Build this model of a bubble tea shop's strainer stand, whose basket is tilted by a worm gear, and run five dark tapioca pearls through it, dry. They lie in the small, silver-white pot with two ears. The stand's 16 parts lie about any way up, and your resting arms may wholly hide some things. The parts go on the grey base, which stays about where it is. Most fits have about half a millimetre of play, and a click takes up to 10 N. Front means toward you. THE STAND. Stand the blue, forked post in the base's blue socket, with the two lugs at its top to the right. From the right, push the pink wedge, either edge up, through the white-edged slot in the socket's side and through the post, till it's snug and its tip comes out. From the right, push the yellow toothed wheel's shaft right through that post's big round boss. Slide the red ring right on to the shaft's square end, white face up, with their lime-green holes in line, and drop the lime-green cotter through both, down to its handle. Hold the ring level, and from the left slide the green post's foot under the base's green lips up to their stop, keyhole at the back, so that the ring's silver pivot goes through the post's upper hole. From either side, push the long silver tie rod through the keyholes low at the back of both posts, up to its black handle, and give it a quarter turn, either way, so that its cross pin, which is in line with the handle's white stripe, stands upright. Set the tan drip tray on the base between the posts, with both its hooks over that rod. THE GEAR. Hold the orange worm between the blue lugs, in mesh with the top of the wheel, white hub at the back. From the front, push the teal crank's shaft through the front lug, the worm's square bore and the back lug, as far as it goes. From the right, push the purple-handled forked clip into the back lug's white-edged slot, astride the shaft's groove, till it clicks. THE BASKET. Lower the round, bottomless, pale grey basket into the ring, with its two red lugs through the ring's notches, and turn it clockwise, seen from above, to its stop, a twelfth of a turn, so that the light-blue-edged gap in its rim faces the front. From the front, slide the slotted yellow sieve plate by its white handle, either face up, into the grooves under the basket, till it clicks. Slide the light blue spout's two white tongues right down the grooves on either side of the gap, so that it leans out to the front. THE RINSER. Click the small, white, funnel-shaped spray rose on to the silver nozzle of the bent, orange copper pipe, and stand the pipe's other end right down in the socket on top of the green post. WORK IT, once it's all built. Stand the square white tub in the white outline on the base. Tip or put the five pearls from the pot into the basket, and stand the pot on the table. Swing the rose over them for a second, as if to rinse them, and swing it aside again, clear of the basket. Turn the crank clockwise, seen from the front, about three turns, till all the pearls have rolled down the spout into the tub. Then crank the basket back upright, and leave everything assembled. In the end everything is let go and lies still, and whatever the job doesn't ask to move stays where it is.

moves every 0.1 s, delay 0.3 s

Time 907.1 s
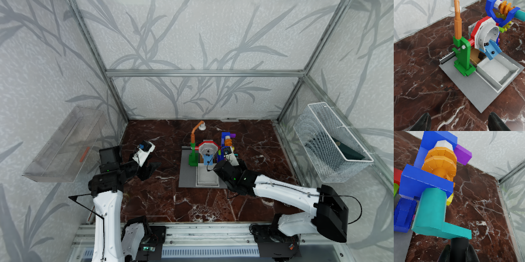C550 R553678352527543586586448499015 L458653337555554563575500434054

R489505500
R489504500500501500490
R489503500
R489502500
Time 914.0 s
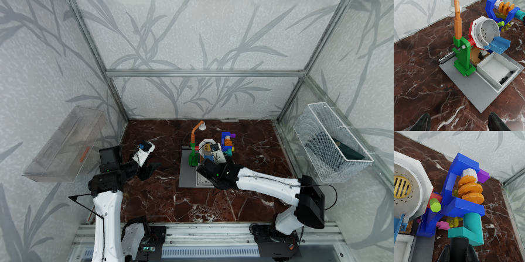C550 R539671352527544586587450498015 L458653337555554563575500434054

R495505502502500501490
R490516503501499501490
R493525503501498501490
R497532503
R507533503499497499490
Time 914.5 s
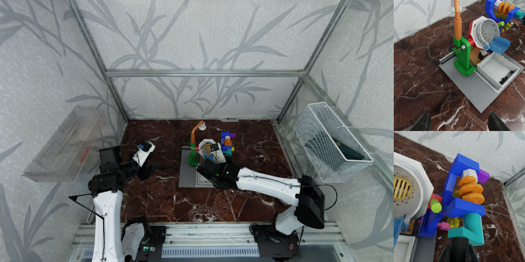C550 R538671352527544586587451498015 L458653337555554563575500434054

R516530501498497497490
R526522500496498496490
R532514499495498496490
R537504497494499495490
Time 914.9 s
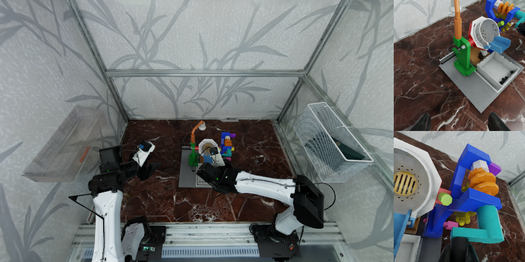C550 R538677352525542587588453498015 L458653337555554563575500434054

R543496494493500491490
R538482494495502491490
R533471492497502491490
R519464493499502493490
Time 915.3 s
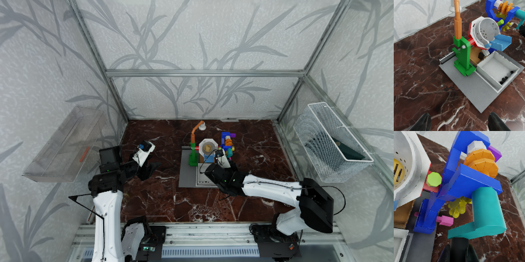C550 R544683353523544587588453500015 L458653337555554563575500434054

R506462495500502495490
R492471497499501496490
R483480498499501498490
R478494499499502498490
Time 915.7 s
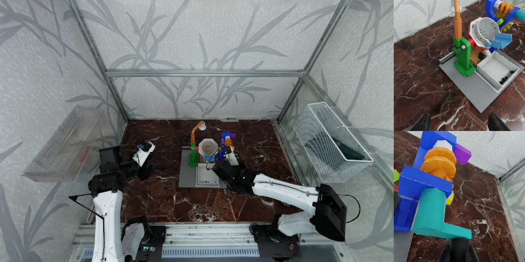C550 R553676352528544585586450498015 L458653337555554563575500434054

R478501499499503497490
R477510500501502499490
R477516501502502501490
R483522502501501501490
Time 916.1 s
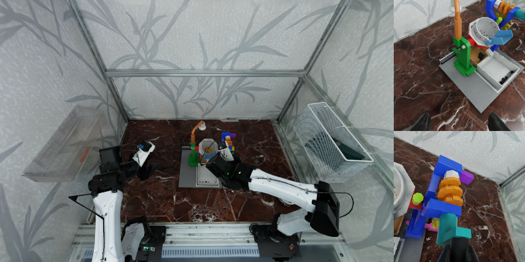C550 R545667353526543586587451498015 L458653337555554563575500434054

R486527503500499501490
R496529503
R502533502499498501490
R513531501498498499490
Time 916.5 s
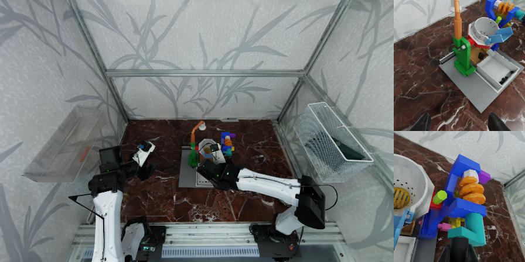C550 R538672353526543586587451498015 L458653337555554563575500434054

R523527500496498497490
R520518500496498498490
R523511499495499497490
R526507498495499496490
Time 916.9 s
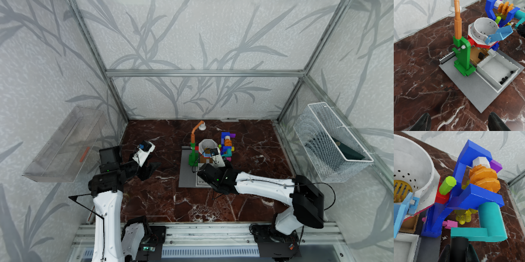C550 R539680352525542587587451498015 L458653337555554563575500434054

R531506497495500494490
R528504497495500493490
R527492497497501493490
R528483497499502495490
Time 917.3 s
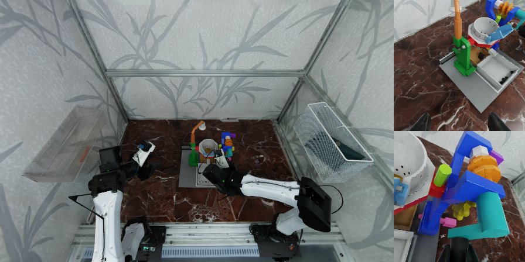C550 R543682353523543587589454500015 L458653337555554563575500434054

R526483496499502495490
R523484496499502495490
R515486497500501496490
R509489497500500496490
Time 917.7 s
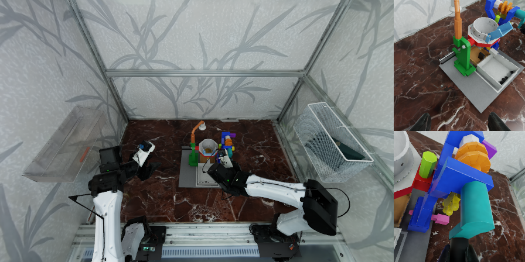C550 R548682353524545586588453500015 L458653337555554563575500434054

R506492498
R505494498
R503495498
R501498499
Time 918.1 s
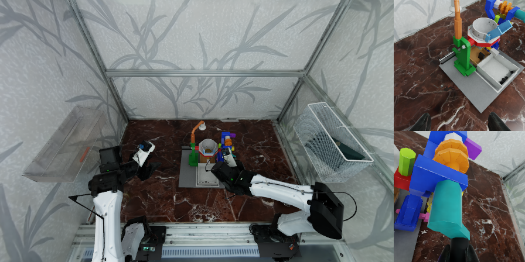C550 R552680352527544586587450499015 L458653337555554563575500434054

R500502499
R499503499
R499504499
R499504499
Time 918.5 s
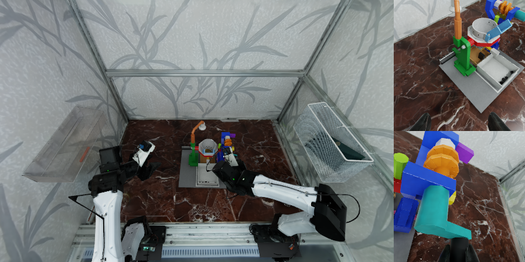C550 R553678352527543586586449498015 L458653337555554563575500434054

R499504499
R499504499
R499504499
R499504499
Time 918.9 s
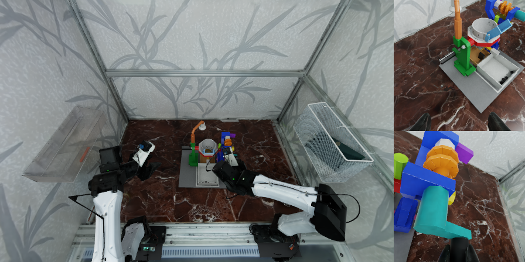C550 R553677352528543586586449498015 L458653337555554563575500434054

R499504499
R499504500
R500504500
R499504500
R499504499
R499504499
R499503500
R500503500
R500503500
R499502499
R499502499
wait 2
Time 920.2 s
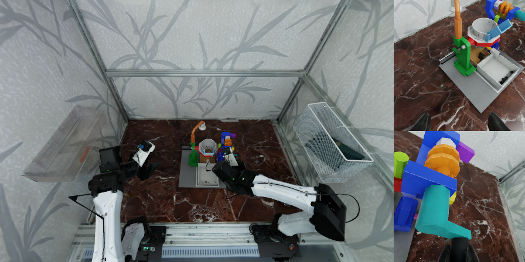C550 R553678352528543586586449498015 L458653337555554563575500434054

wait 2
R500501500500500500540
R501501500500500500540
R501500500500500500530
R502499500
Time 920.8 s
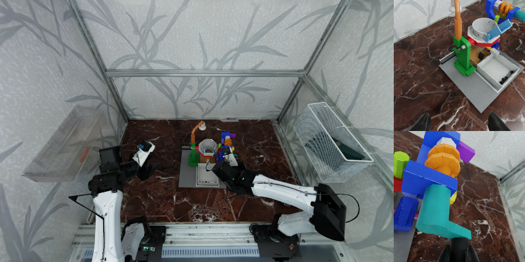C550 R553678352527544586586449499020 L458653337555554563575500434054

R503498500
R503498500
R503498500
R502499499
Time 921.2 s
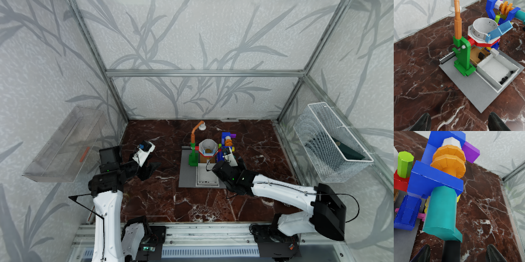C550 R552679352526545586586450500055 L458653337555554563575500434054

R502499499
R502499499
R503499500
R506496489500503497500
R508493477499506496500
R506486471500505496500
R502478470501503498500
R508473474501502499500
R515468475501502500500
R527459476502501502500
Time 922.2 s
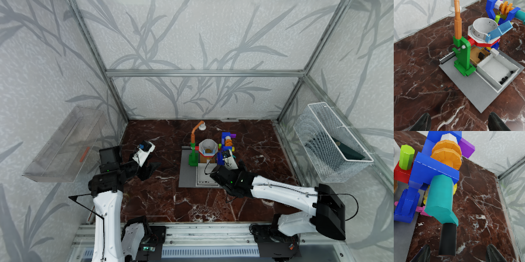C550 R552677347529544585585447499055 L458653337555554563575500434054

R534453476503501504500
R542454475501500504500
R545458476499499504500
R543471477495497501500
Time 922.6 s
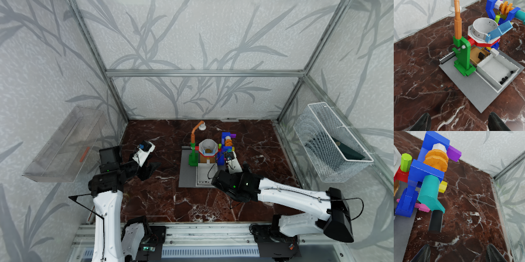C550 R555667339527543586586450498055 L458653337555554563575500434054

R540482478491495498500
R529497481485493494500
R521506484481491491500
R511514486477489488500
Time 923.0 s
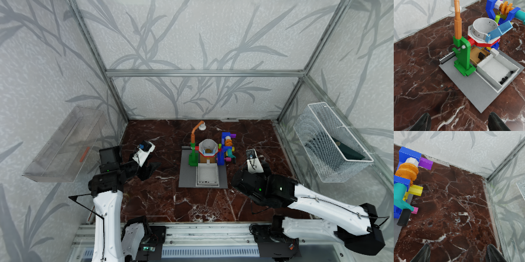C550 R568653333522543588591458497055 L458653337555554563575500434054

R506518487475487488500
R500520487474486488500
R497521488474485489500
R493521488473484490500
